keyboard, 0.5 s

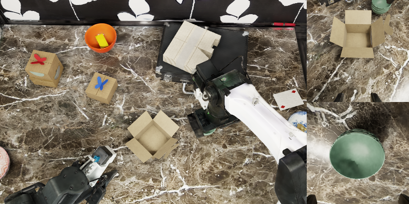R 155 844 293, 2 100 -3, 93 -1 37, 91. L -130 782 156, 53 65 55, 72 0 -69, 30. Camera 939, -2 92 40, 100 2 0

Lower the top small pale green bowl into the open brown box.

R> a2 f3 w5
